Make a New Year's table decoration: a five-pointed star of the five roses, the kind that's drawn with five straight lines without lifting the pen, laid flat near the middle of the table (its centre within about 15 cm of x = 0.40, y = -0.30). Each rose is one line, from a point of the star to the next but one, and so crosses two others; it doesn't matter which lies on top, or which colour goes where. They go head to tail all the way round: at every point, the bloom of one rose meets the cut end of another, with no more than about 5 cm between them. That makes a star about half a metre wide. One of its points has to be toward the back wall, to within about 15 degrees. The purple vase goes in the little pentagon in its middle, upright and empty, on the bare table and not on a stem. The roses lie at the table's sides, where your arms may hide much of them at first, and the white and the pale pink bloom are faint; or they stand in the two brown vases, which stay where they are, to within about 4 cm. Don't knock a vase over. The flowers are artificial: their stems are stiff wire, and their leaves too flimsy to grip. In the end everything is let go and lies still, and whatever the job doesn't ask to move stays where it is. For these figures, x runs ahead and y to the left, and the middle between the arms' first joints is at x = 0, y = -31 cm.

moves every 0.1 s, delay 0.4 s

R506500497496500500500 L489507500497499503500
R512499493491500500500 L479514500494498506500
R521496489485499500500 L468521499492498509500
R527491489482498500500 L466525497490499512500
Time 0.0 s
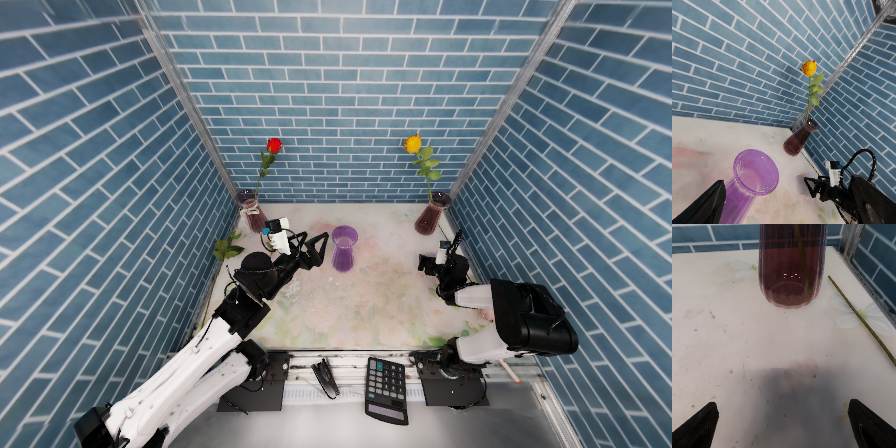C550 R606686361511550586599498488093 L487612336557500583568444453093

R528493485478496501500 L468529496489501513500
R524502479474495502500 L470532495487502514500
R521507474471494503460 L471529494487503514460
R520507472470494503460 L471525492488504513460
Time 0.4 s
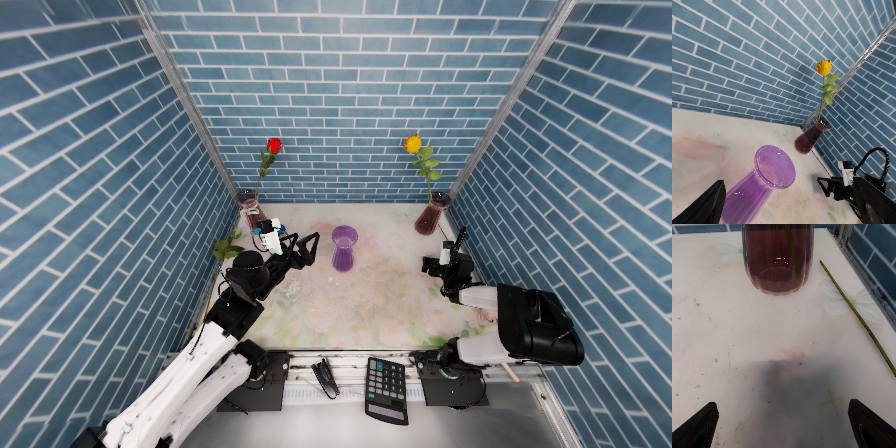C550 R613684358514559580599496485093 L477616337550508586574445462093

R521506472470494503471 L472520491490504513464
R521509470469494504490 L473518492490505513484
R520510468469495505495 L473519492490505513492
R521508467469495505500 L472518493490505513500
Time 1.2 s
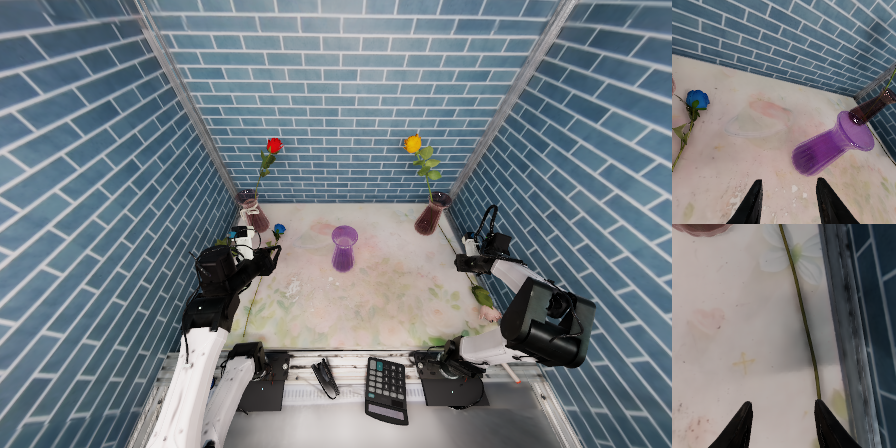C550 R634682350513589543599490491044 L450634336537541583588456483039

R503503477484497503500 L470519495490504512500
R498502482489498503500 L470517495491504513500
R496502486493499503500 L469517496491504513500
R497501490495499503500 L467519496490503513500
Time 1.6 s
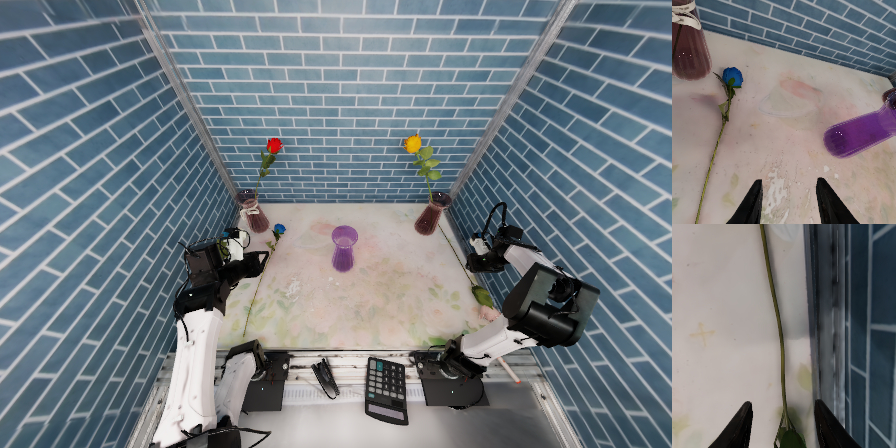C550 R643682344512597523599488495044 L438644336530557576593463491039

R497500493496500503500 L464520497489501514500
R498500493496500503500 L462520497489501514500
R498500495497500502500 L461519497489500514500
R498501497 L460520497488500514500
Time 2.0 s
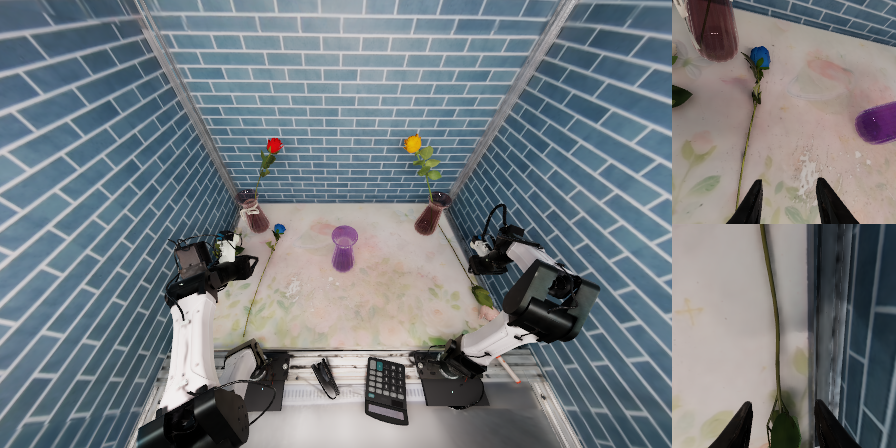C550 R643682341512598517599489497044 L427651335523568570596472495039

R498501498 L460520498488500515500
L459520498488500515500
L457520498488499515500
L455519499489499515500
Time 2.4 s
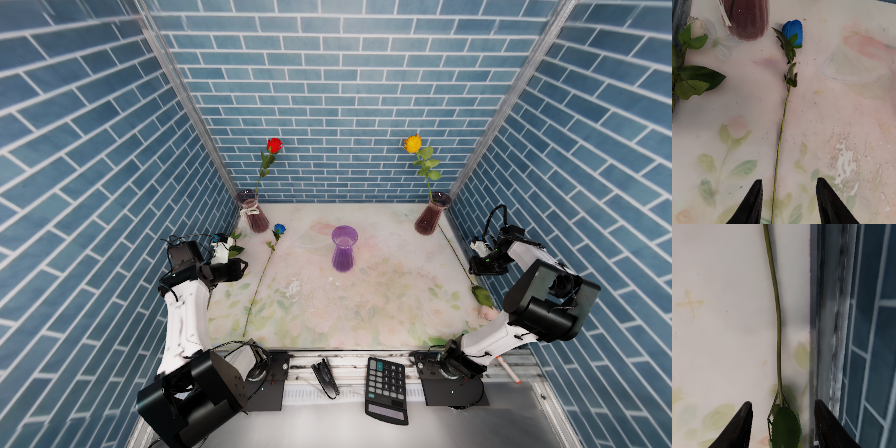C550 R643682340510599514600490498044 L416659335514578561598482500039

L454518500489499515500
L454518500489498515500
L453518501489498516500
L454517501489498515500
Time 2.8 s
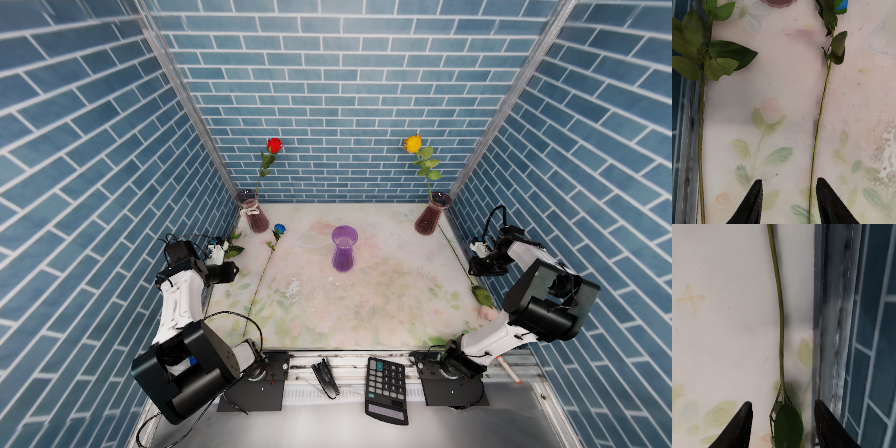C550 R642682340509599513600491498044 L406667334505586551600492503039

L465510501492499512500
L468507501493499511500
L471505500494499510500
L471507501494498509500
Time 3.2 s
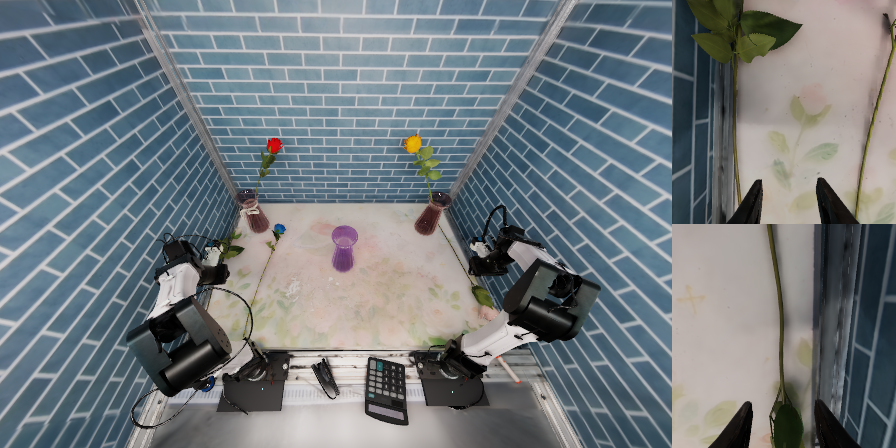C550 R642682340509599513600491498044 L392676333492592539600506506039

L474507500494498508500
L478505500495499507500
L480502500496499506500
L482501501496499505500
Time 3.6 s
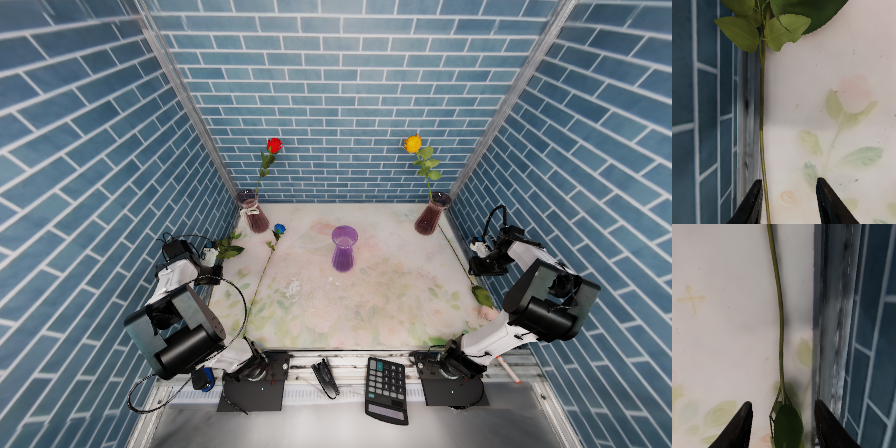C550 R642682340509599513600491498044 L385679333485593534599514507039

L484502501496499504500
L485502501496499504500
L486502500496499504500
L487501499497500504500
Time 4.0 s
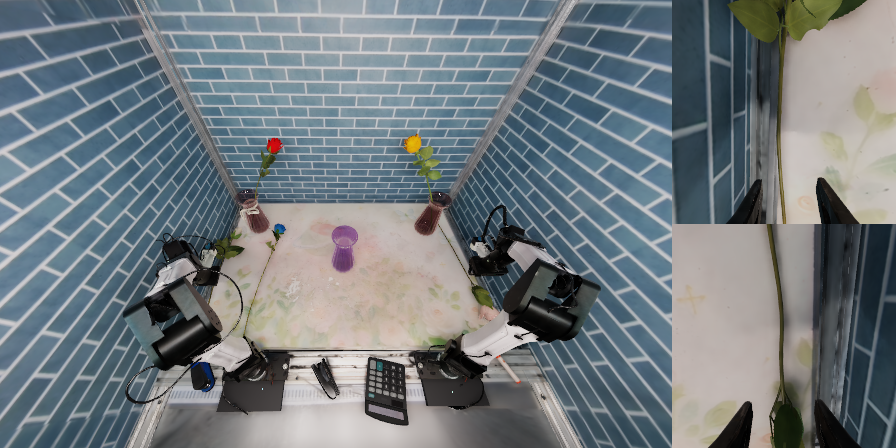C550 R642682340509599513600491498044 L380682333479593529598520508039

L489500500498500503500
L492499500
L494499500
L495499499
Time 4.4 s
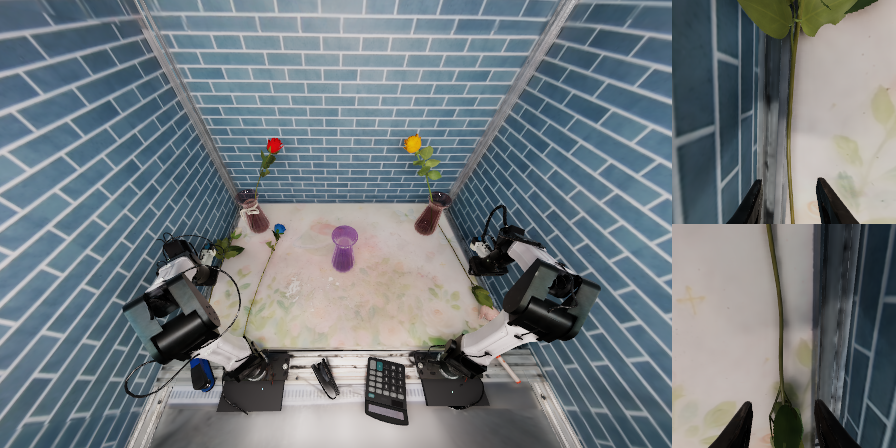C550 R642682340510599514600491498044 L378683333476593527597522508039

L495499499
L495499499
L496499499
L498500499
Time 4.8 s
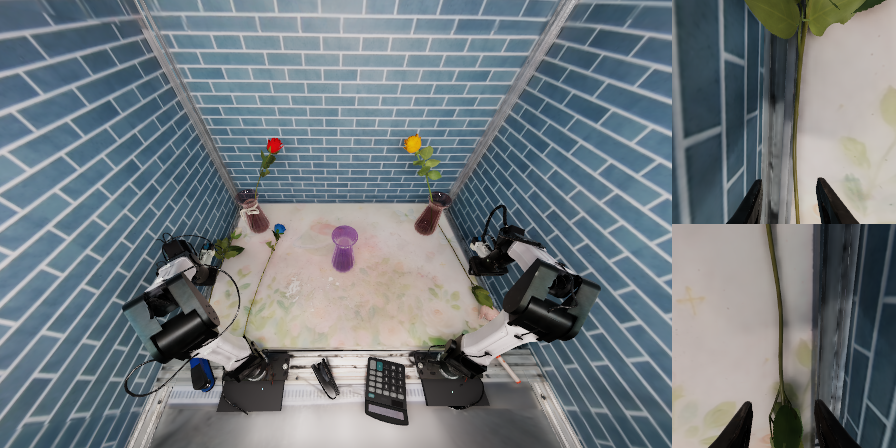C550 R642682340510599514600491498044 L377683333475593527597524508039

hold
L501501498
L501501498
hold
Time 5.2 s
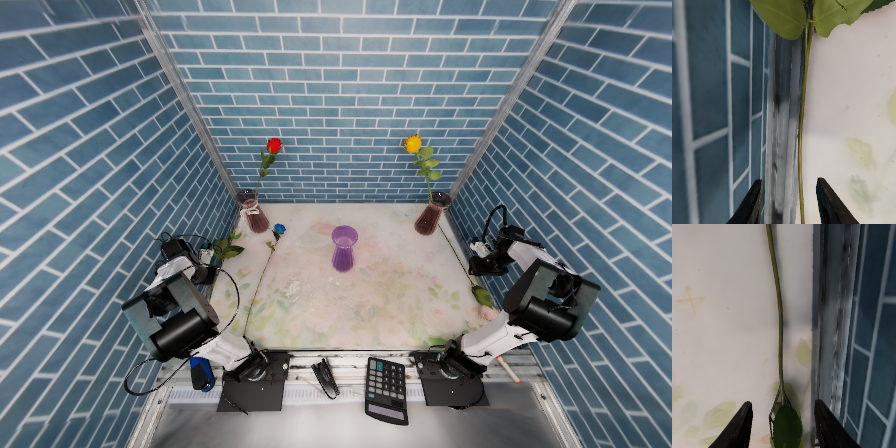C550 R642682340510599514600491498044 L375683334474593527597525508039

hold
hold
hold
L500502509495500500500
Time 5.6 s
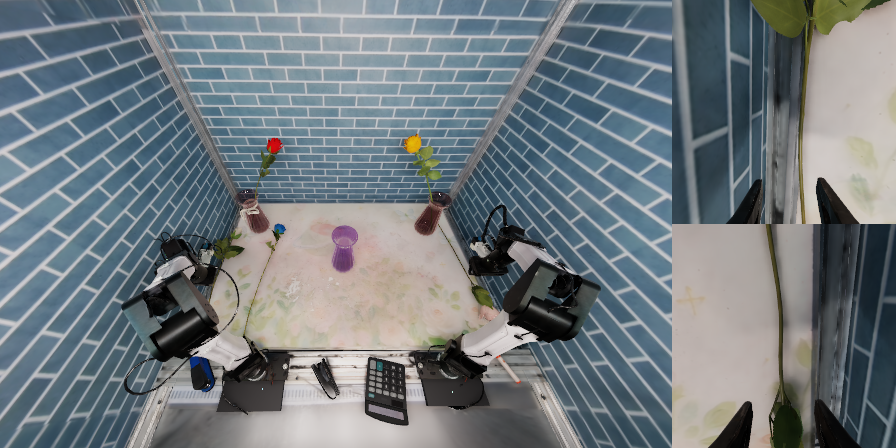C550 R642682340510599514600491498044 L375683333474593526597525507039

L500504517491499499500
L500508527485499499500
L504511532480498499500
L505513530477496499500
L505514526475495499500
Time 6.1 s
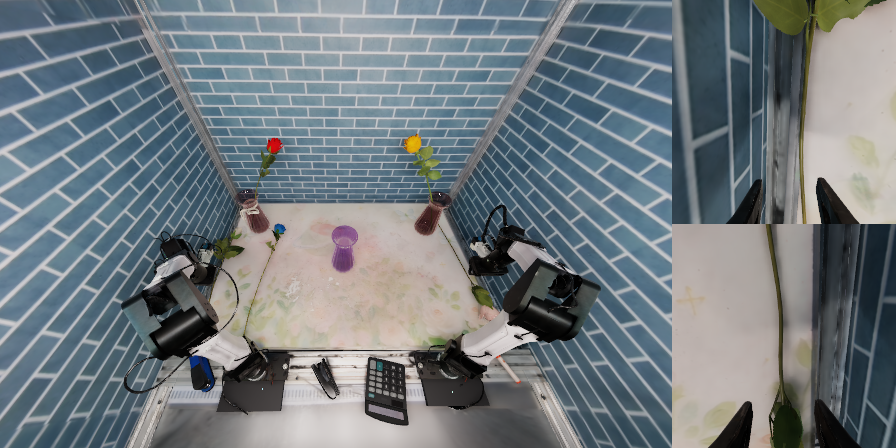C550 R642682340510599514600491498044 L374683335474594522597525506039

L505519516476494498500
L505525508477494498500
L507530495482494498500
L508532487487495499500
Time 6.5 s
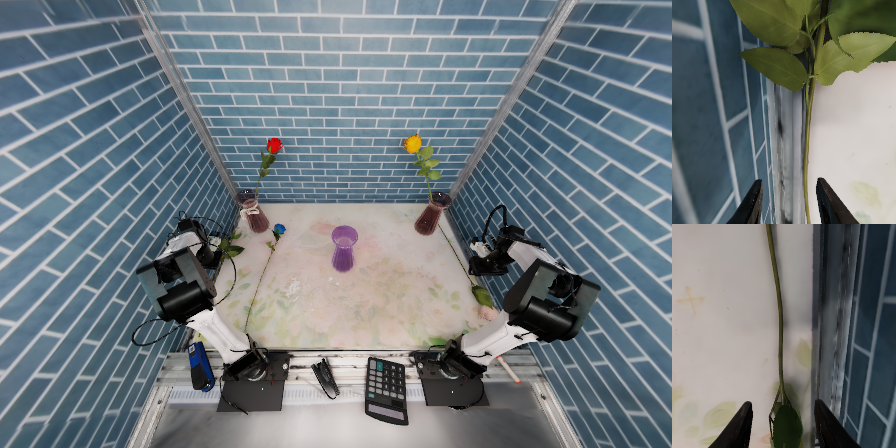C550 R642682340510599514600491498044 L373687351475597506597525500039

L508527484492497500500
L506524488495498500500
L505519491496498500500
L505516492497498500500
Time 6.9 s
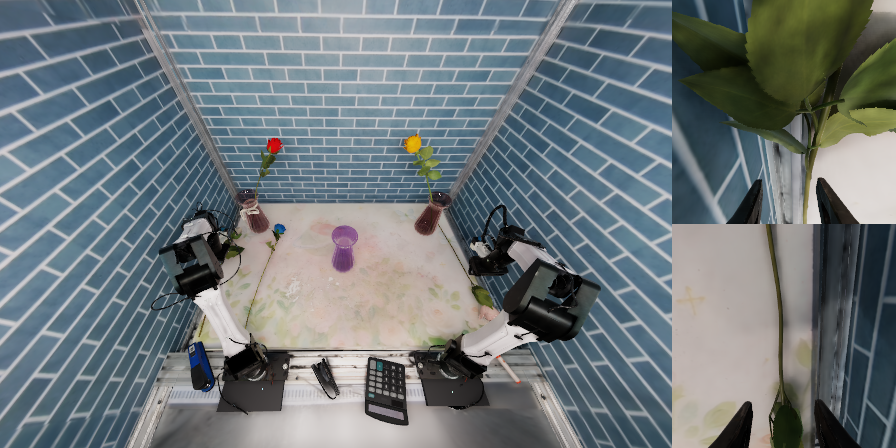C550 R642682340510599514600491498044 L372695357476597490597524499039

L506516491496498500500
L506516491496498500500
L506516492496498499500
L506516491497498499500
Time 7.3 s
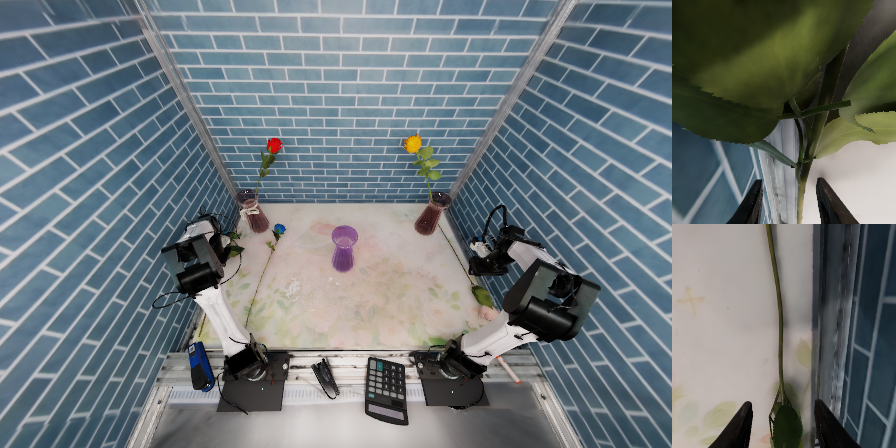C550 R642682340510599514600491498044 L373697355476596489597524499039

L506516492497498499500
L507516492497498498500
L507516493497498498467
L507516493497499497467
L507514494497499498485
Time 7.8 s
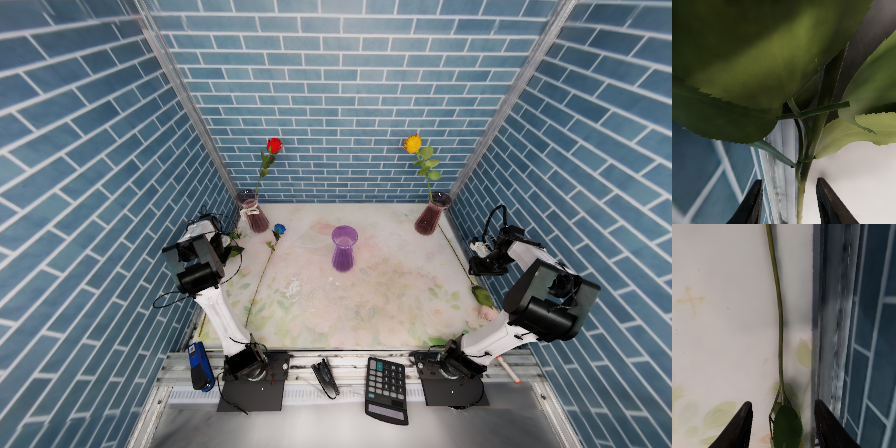C550 R642682340510599514600491498044 L373697355474596488597526499039

L506509495497499498500
L506508494497499498500
L504508494497500497500
L505508494497500497500
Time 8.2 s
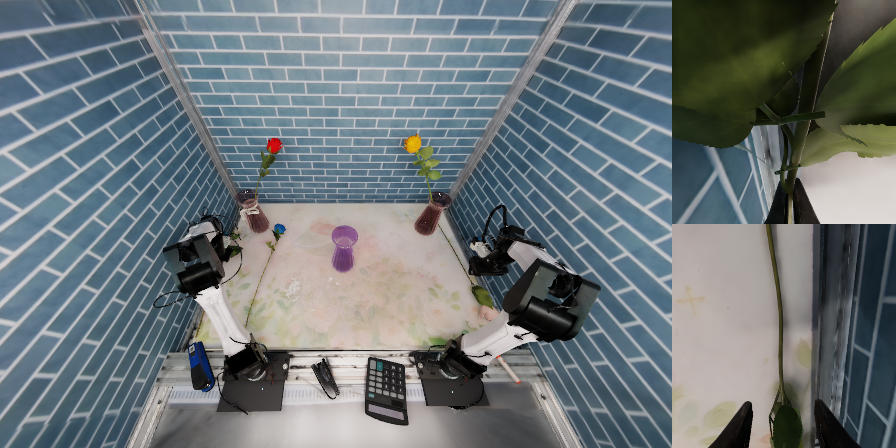C550 R642682340510599514600491498044 L373699355474596488596527500004

L505508494497500497500
L505494494497500497500
L505480494497500497500
L505461494497500497500
L504443496498500498500
L502447499
L500458501
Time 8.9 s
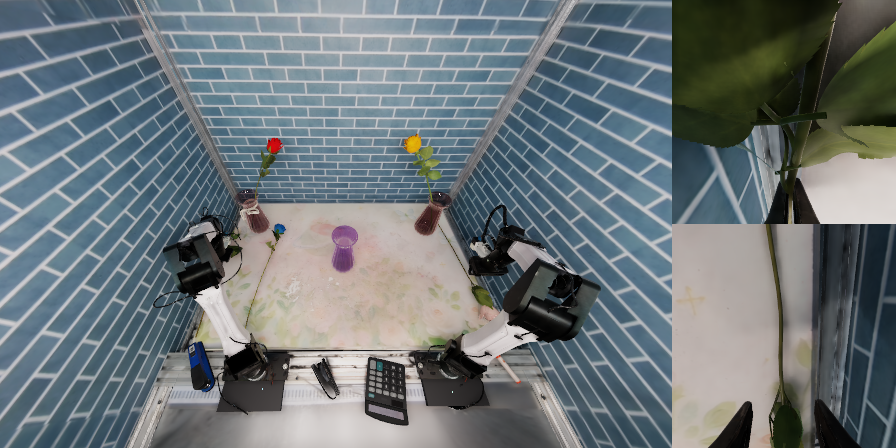C550 R642682340510599514600491498044 L373699355474596488596527500004

L500469499
L499472501503500501500
L498472504504500502500
L497472506505501503500
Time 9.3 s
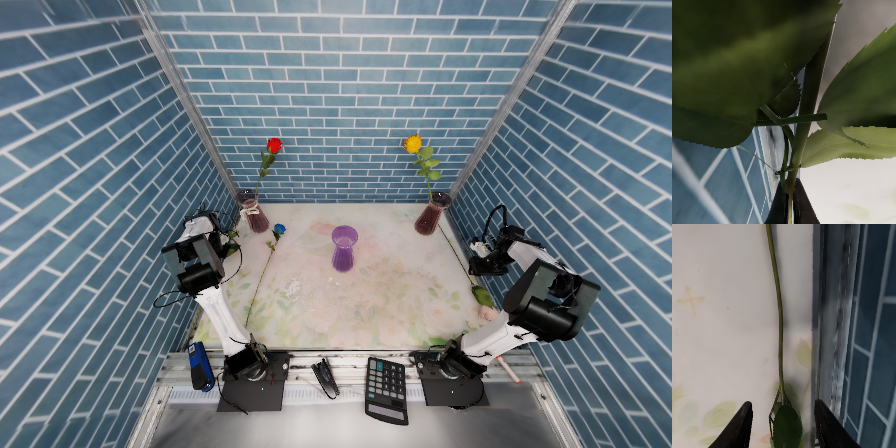C550 R642682340510599514600491498044 L374692354477596483597523499004

L497474506505501503500
L497478504505500503500
L497482503504500502500
L498489503
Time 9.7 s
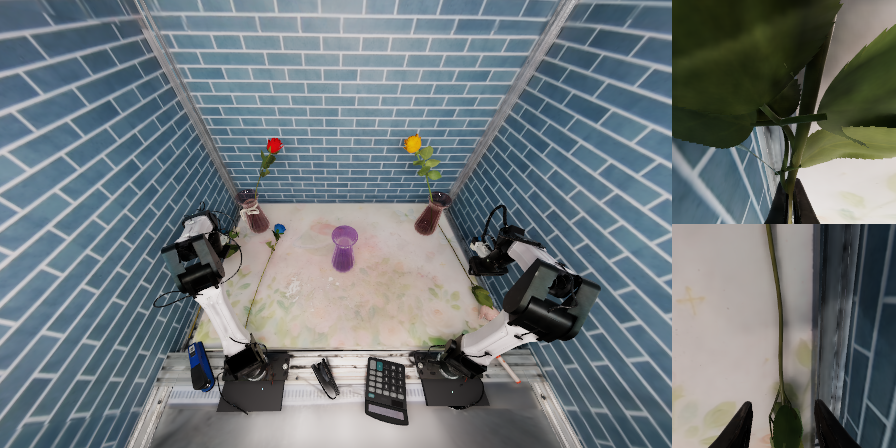C550 R642682340510599514600491498044 L375690353478596481598522499004

L499497502
L501503500
L500504499
L500504500
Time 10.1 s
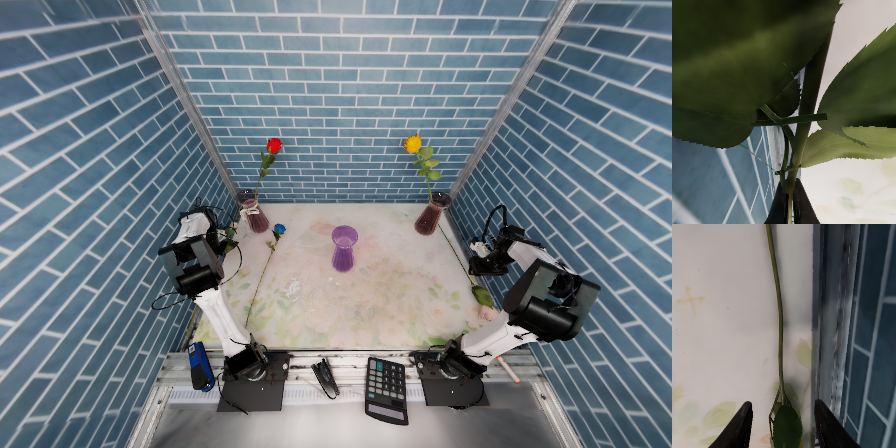C550 R642682340510599514600491498044 L374684354476596486597525500004

L500503500
L501503500
L500503500
L500503499
L500503499
L501503500
R501510500 L509503497500496498500
R501520500 L517503495501491497500
R501532499500499500500 L530504491503484495500
R499541497 L540500489505479494500
R500538498500499501494 L545495490508476493500
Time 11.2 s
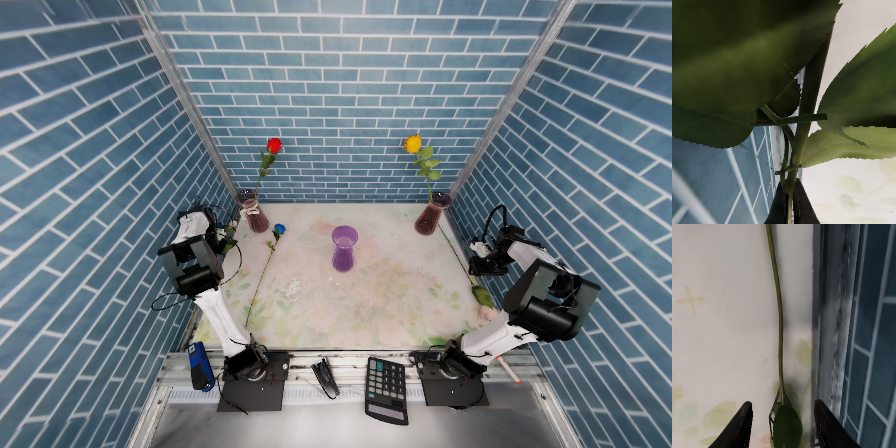C550 R643682340510599514600491498044 L374684354476596486597524500004

R502532501501499500494 L545492493509474494500
R503525502502499499489 L545494495509474494500
R502522501502500499491 L546497496508474493500
R500515499501500500495 L547499496507476492500
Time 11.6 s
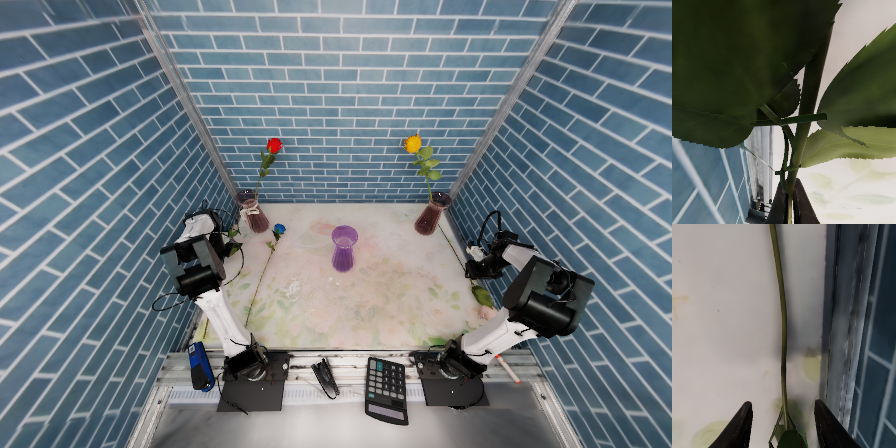C550 R642693339509599512600492498041 L385687350485597483597518515004

R500510498 L546499496507476492500
R500507498 L546499497507478492500
R500507498 L547498498506479493500
R500507498 L547499499506480493500
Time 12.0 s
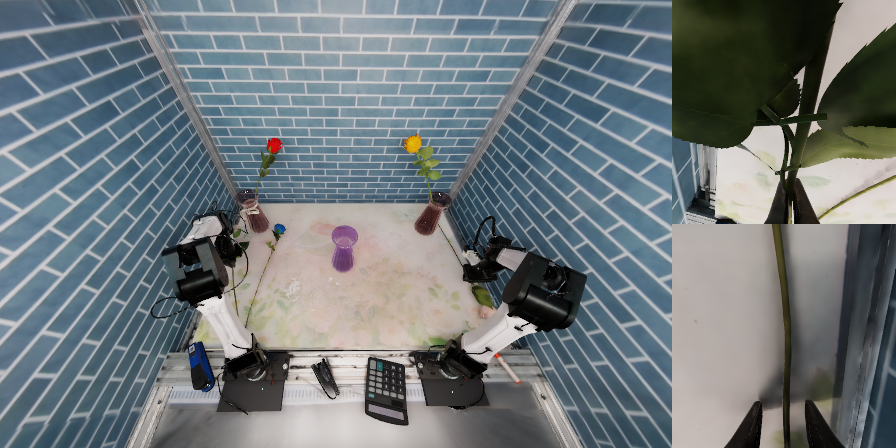C550 R643698340510599514600491499030 L397686348493599486593511535004

R500507498 L547499499506481492500
R500507498500500501475 L547500499505482492500
R500507498500500500475 L546500499505483492500
R499506497500500501490 L547500500505484492500
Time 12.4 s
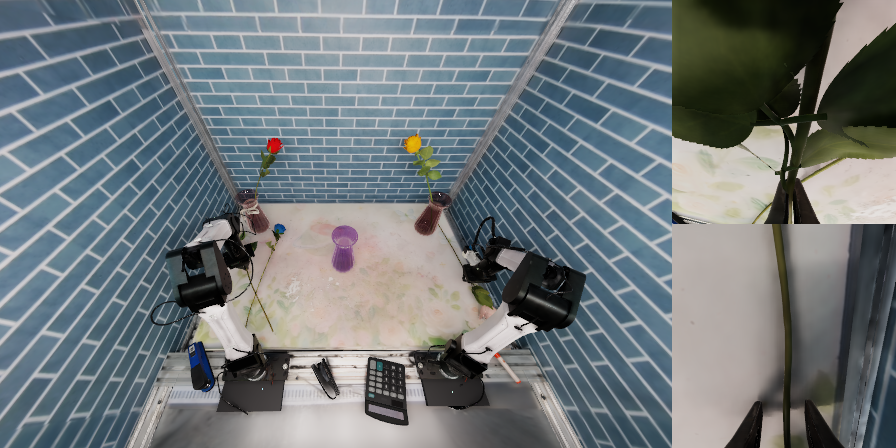C550 R643698340510599514600490499030 L412686346502599490586504551004

R499506496 L547500500505485492500
R498506496 L546500501505486492500
R498506496 L546500502505487492500
R498506496499500501507 L546501501504487492500
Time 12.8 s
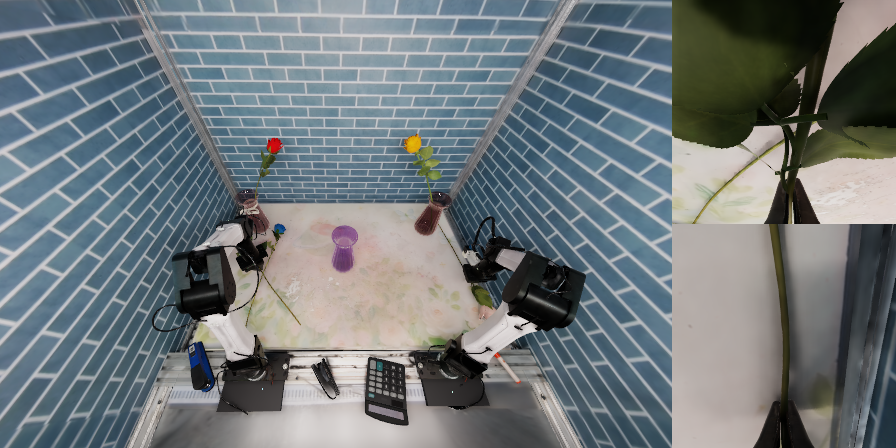C550 R643699341510598514600490499004 L428686344510599495577495564004

R498506496 L547501501504487492500
R498492496 L547501501504487492500
R498478496 L547501502504488492500
R498463496 L543502502504488493500
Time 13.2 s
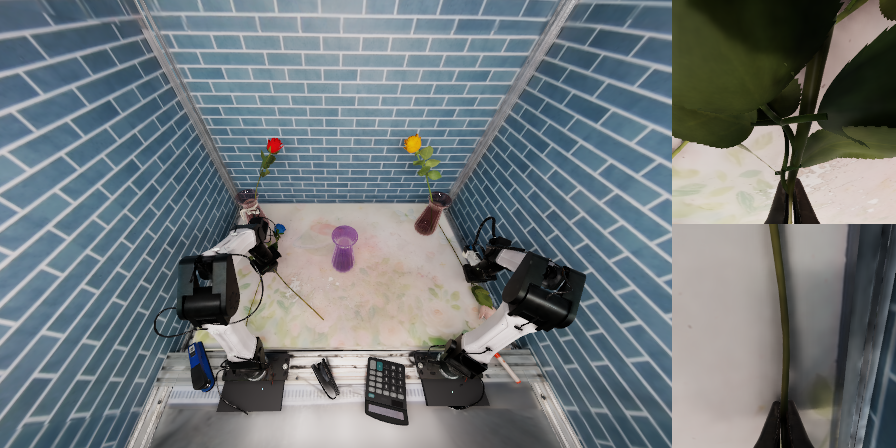C550 R643699341510598515600490499004 L443687343516599501570488570004

R499449498 L539502503504489493500
R500445500 L531501503503490494500
R499458499 L534502503504490494500
R496475495 L539503502504490493500
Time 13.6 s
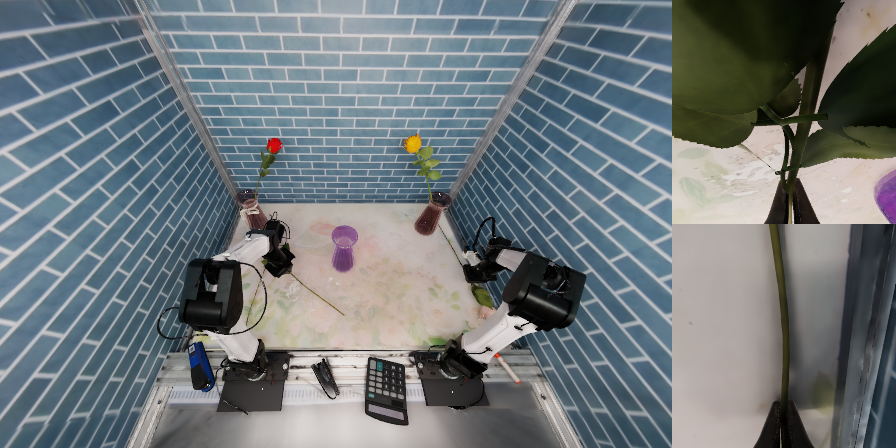C550 R643698340508599512600492499004 L458688343522597505564482575004

R495487493 L542507500504490493500
R497488496 L538508502504490493500
R498487498 L530507504504491494500
R499487499 L521510505503492495500
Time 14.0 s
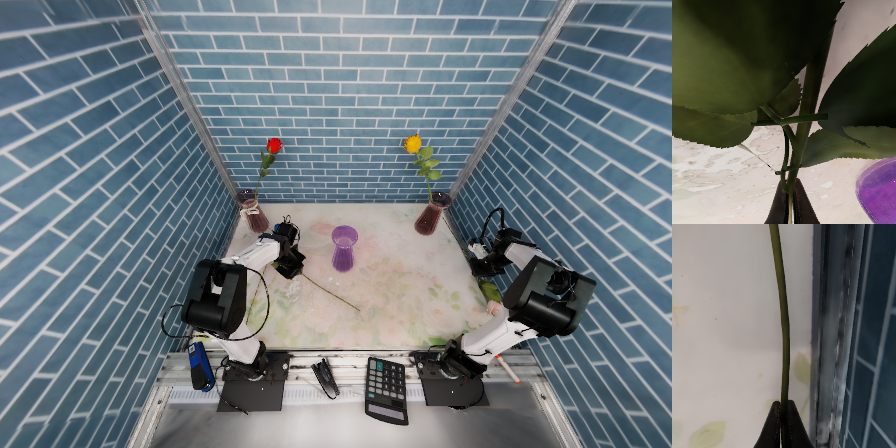C550 R644687341509599514600491499004 L468689342525596509558478578004

R500487500 L515512506503493496500
R501488502 L510515504502495497500
R501493502 L508516503501496498500
R500498501 L507516502500497499500
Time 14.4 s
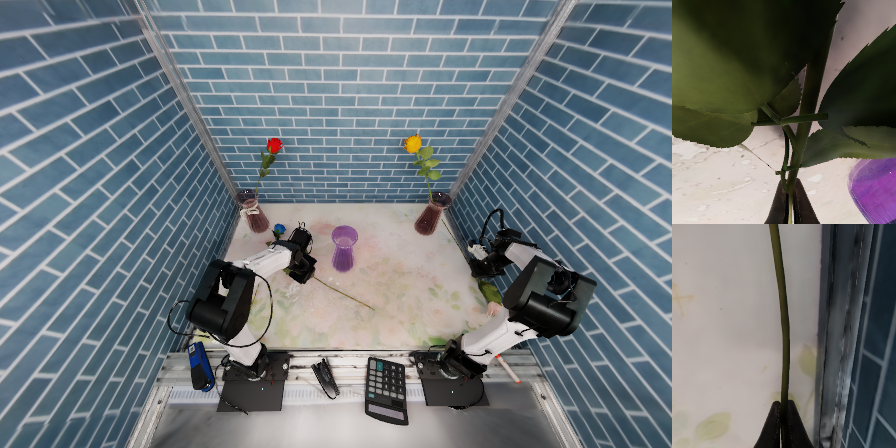C550 R643687340508599512600492499004 L478692341528595512553474581004

L505516502
L503517501
L501518500
L500517500
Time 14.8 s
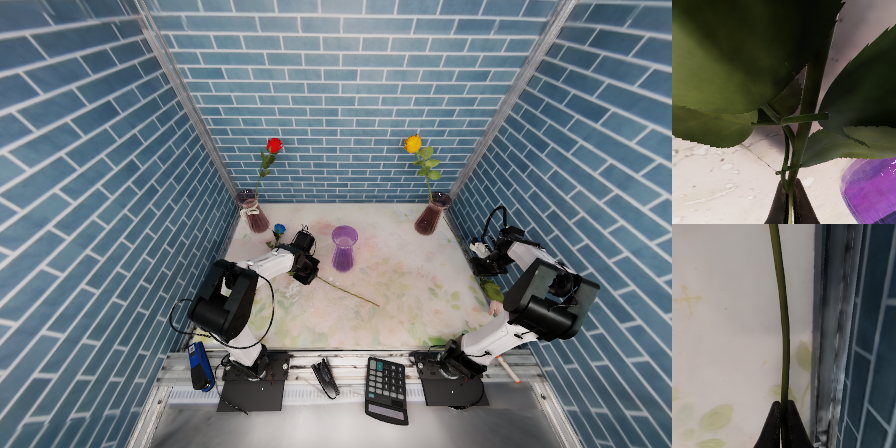C550 R643683340509599514600491499004 L481694342530594516549470582004

L501513500
L501510500
L501509500
L500509499
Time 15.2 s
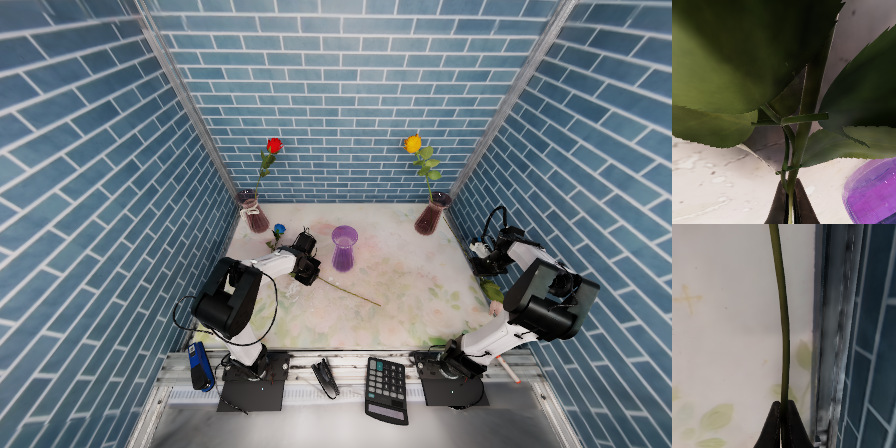C550 R643683340509599514600491499004 L482697342531594516548470583004

L500509498
L500508498
L500505499
L500504498
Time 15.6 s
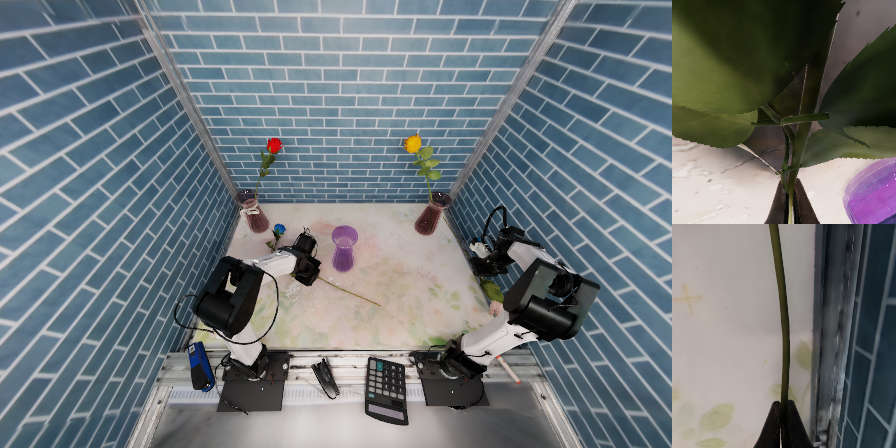C550 R643683340509599514600491499004 L482697342531594517548469582004

L499504498
L498504497
L498504497
L498504497
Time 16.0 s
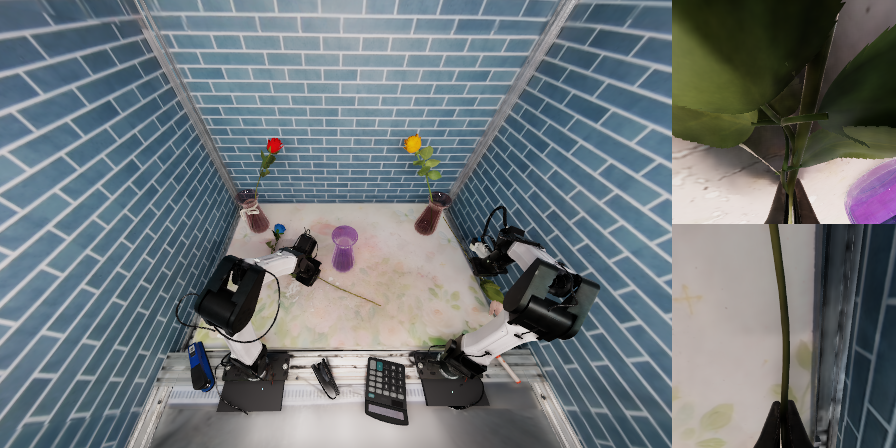C550 R643683340509599514600491499004 L482698342531593517547469583004

L498504497
L498504497
L499504497
L498504497
R496497498504503501500 L498504497499500501514
R492492496507506503500 L498504497499500501514
R485485492513510505500 L498504496498500501517
R481477491518514506500 L496506494497500502509
R478472491522515506500 L494495490496500503505
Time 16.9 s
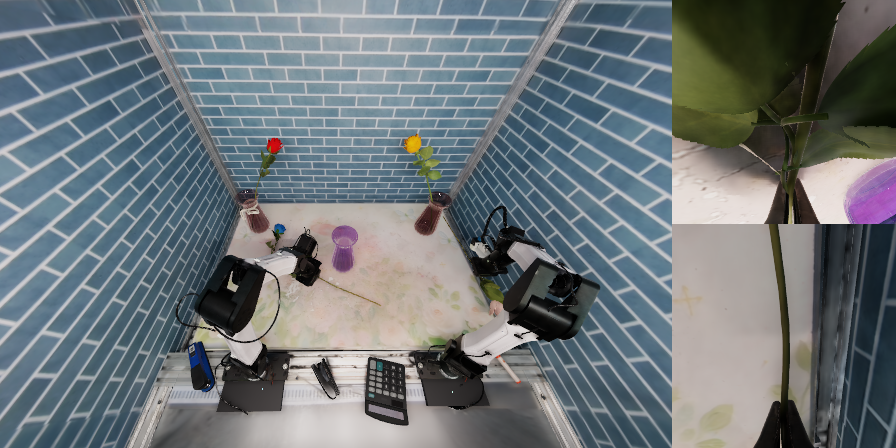C550 R643683340509599514600491499004 L483698343532593518547468582009

R476472494524516507500 L492486486496500503500
R471475496524514507500 L491473484495500503500
R467477497525512507500 L490461483496500503500
R463480499523508506500 L490454496502501505500
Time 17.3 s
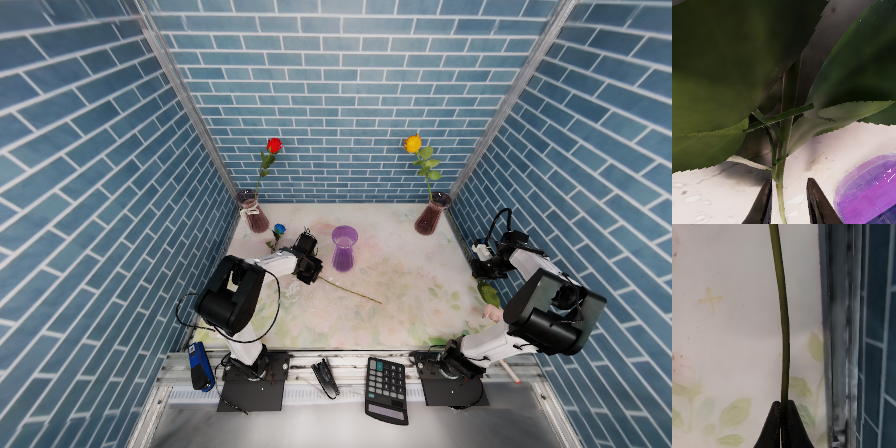C550 R637679336506596527599497488004 L484697345533592520546465581025

R461482501521504505500 L491450511508502507500
R458485505518498505500 L486455522512503513500
R457489504515496504500 L481460525514505518500
R457494505511493504500 L476463527516506522500
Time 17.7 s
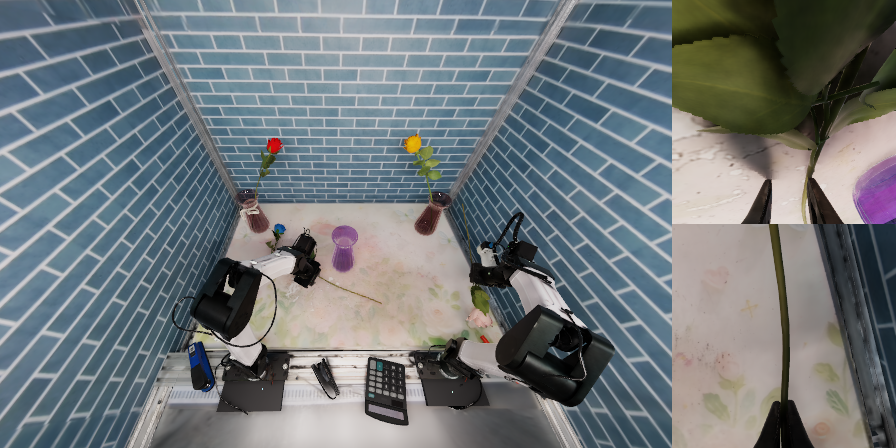C550 R627672332506588547597506476004 L480694338529595512548475584026

R456497505509492504500 L474465528517506523500
R458500507505492504500 L472464530518507524500
R458502507503492504500 L472464531518507525500
R460503509499492504500 L472461533519507526500
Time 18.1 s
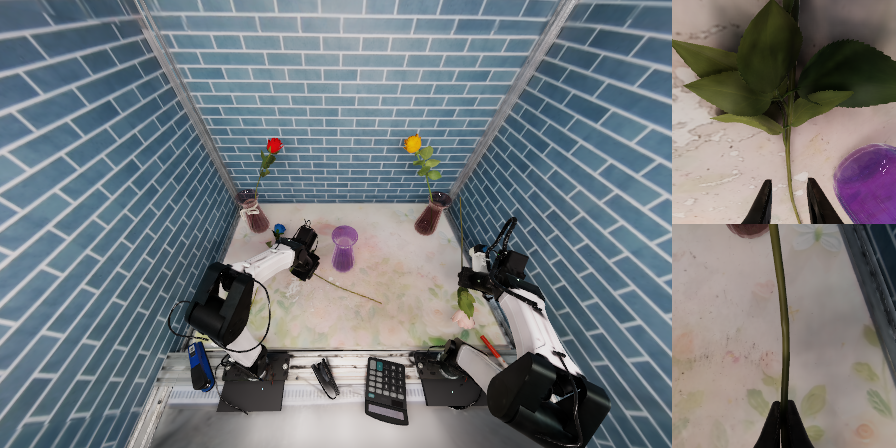C550 R613669331500581559598512483004 L477686344516597520554474580026

R462505510497493503500 L472460534519506526500
R464508511494495502500 L472460534519506526500
R465507514494495502500 L471459534518506526500
R466503518494496501500 L473458535519506526500
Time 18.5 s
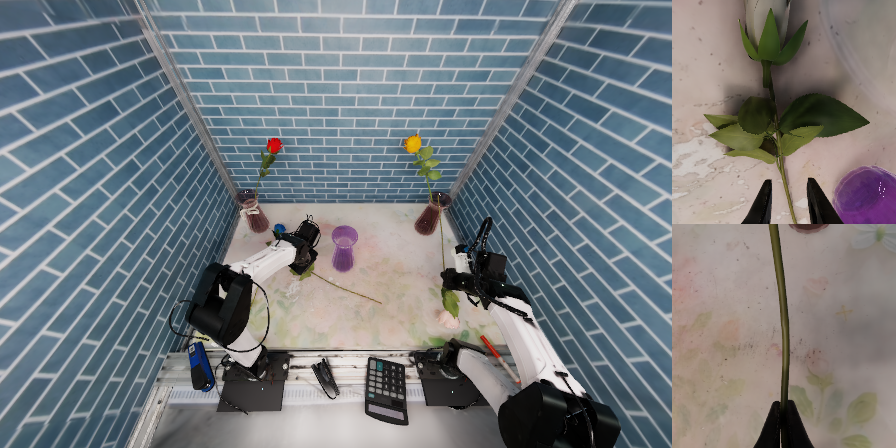C550 R597670333488580559599517498004 L470681351496594533564478574026

R466501520494496501500 L474455538521506526500
R465502521494496501500 L474453539522506526500
R465504519493497501500 L473452539522506526500
R465506518493497501500 L472453537521506526500
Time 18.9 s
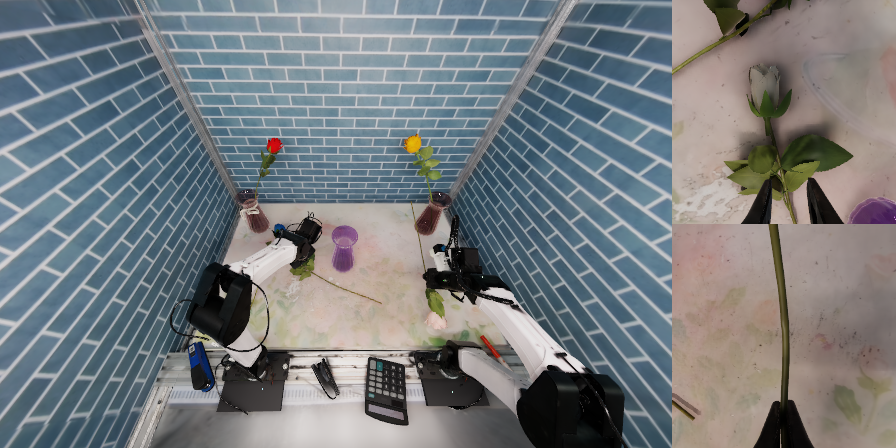C550 R583676333478586546598521507004 L462676357476587544573486567026

R464507518493496501500 L471455535521505527500
R463508517492496501500 L469454535521504527540
R462509516492495501500 L470451536523504526540
R461509514492495501500 L471448536523504526540
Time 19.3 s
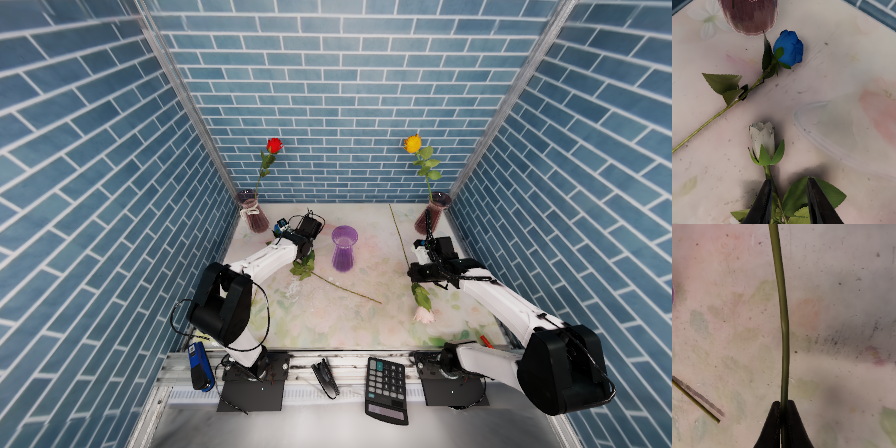C550 R570679338473590534596523514004 L457669366463572559581494559026

R461510511491494502500 L472447536524505525520
R461512510491494503500 L474445536524505525510
R460513509491494503500 L474444535525505525500
R461517507491494502500 L476442534525505525500
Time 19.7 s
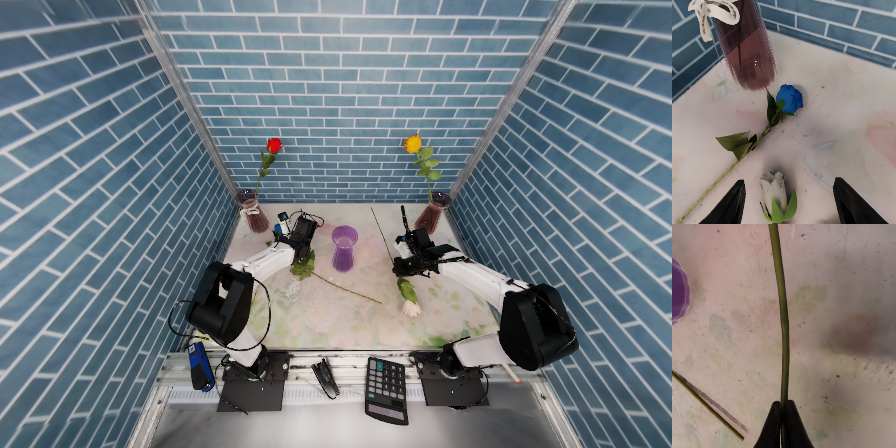C550 R559682342471592525595525518004 L450666373454556569585505553069

R461518506491494502500 L476439532526505524500
R469522504493495502500 L477437530527506524500
R477525502494497502500 L479436528527507523500
R487522500496499502500 L482436526527509523500
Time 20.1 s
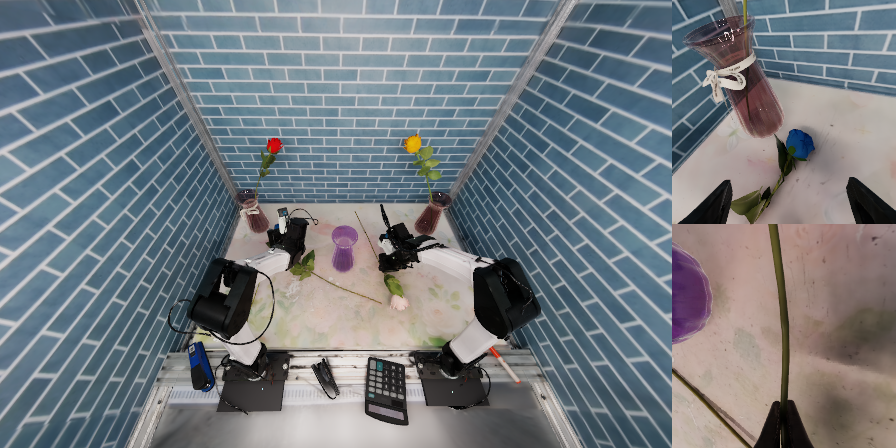C550 R545688347468594513593529524004 L441661383449532580586521547084

R492517503 L484435525527510524500
R493508504 L484433523527511524500
R495504503 L485430523528511525500
R496503501 L487425528527510522500
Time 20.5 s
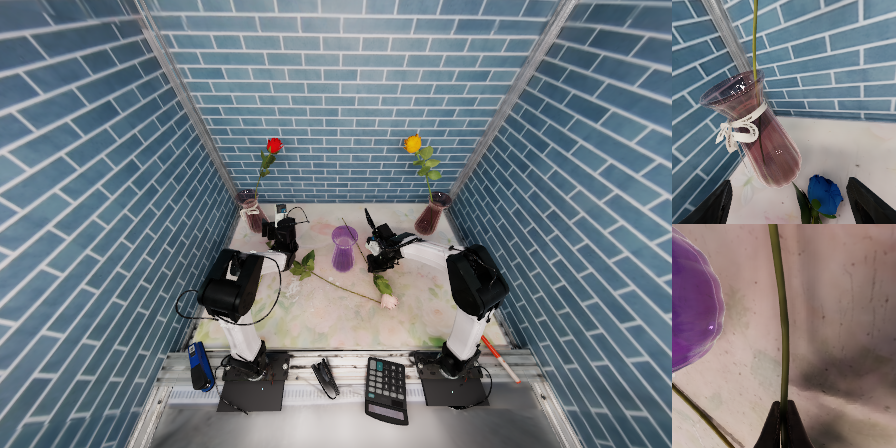C550 R538695348467594505591531526004 L434656391449512585583532546084

R497503500 L495429520524508516500
R498503499 L496431520522508513500
R498503499 L496437521518506509500
R498503498 L493443526515505507500
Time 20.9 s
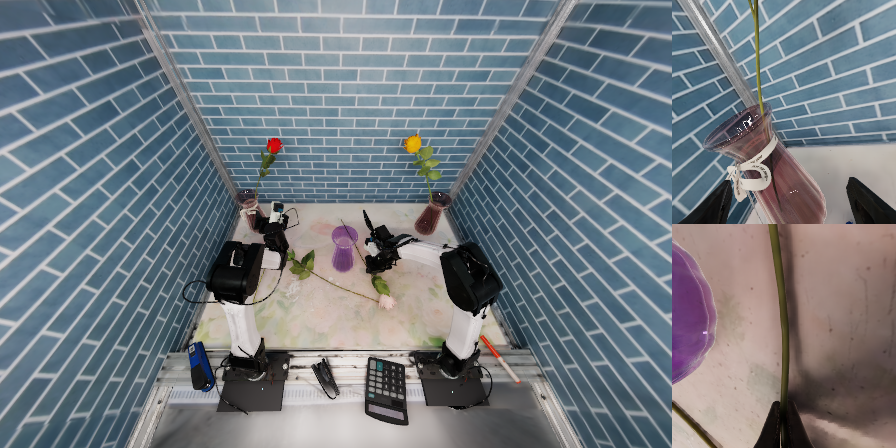C550 R536698349466594505591532527004 L426652400457490590579545543084

R498503498 L491449523513503505500
R499502498 L495458515510502504500
R500502498 L496464512508502503500
R501501498 L496466511507502503500
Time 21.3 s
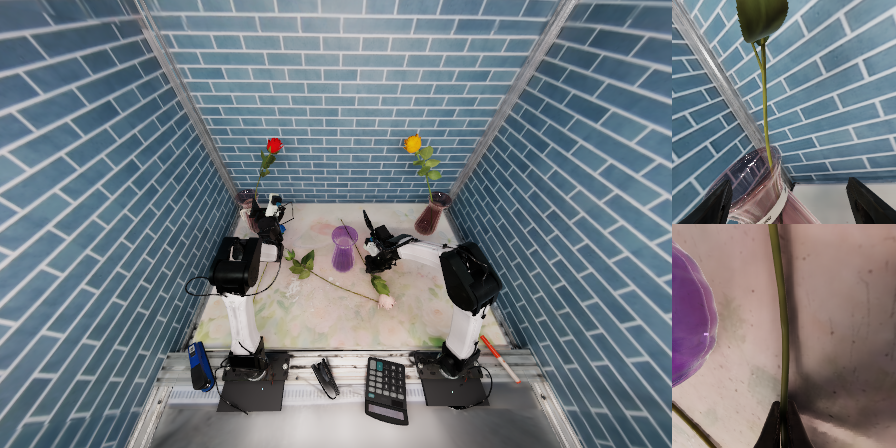C550 R536698349465594505591532526004 L424642408463478590577546543084

R501502498 L494463512508501503500
R501501499 L494462510508501503500
L494463508508501503500
L495464507508501503500
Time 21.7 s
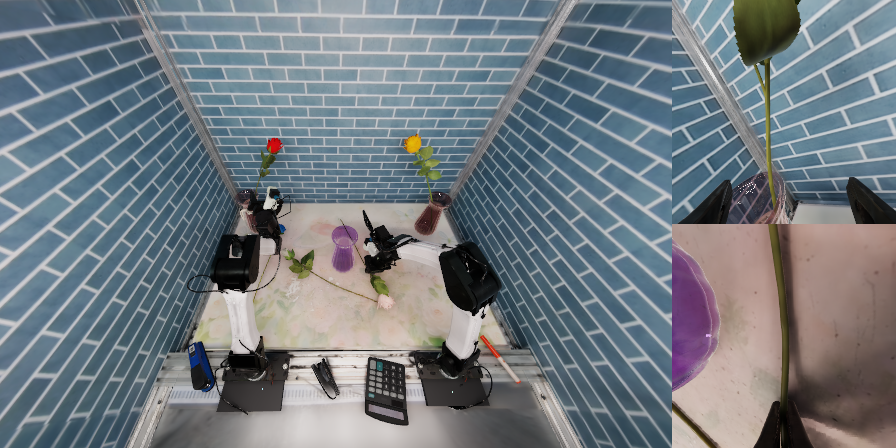C550 R536698349465593505591533526004 L423640413464476590577547543084

L495464507509501502500
L495463507509501502500
L496463505509501502500
L496463502509501502500
